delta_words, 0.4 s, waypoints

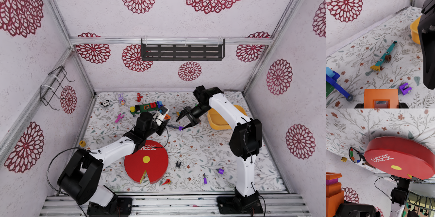R 97 705 477, -70 67 -23, 55 31 -78, 46. L 12 693 502, 58 35 73, 74 15 -66, 31. Camera 885, 0 77 64, 100 0 0

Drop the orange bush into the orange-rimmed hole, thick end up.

R down 4 away 1 tipaway 0 open 1 L left 68 down 22 away 96 tipnear 21 ccw 33 tipright 2 close 11
